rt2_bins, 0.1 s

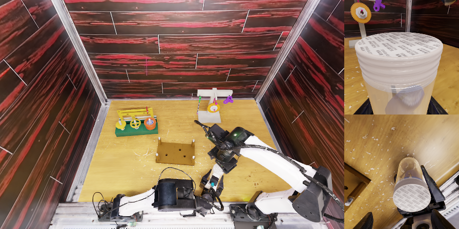R 172 -148 157, 3 3 -100, -80 -59 -4, 70. L 159 -156 49, 85 -52 -3, -52 -85 2, 55. Camera -124 62 885, 63 0 -77, 0 -100 -1

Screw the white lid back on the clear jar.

0 128 128 133 128 128 128 63 128 129 125 131 128 128 41
